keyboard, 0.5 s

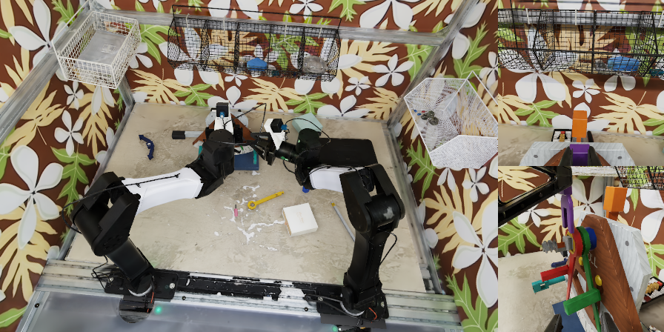R 30 679 576, -91 2 41, 41 0 91, 30. L -53 588 589, -1 -2 100, 100 -1 1, 13. Camera 876, 2 82 57, 100 -3 0

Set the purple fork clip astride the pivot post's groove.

R> f1 x1 L> f1 x13
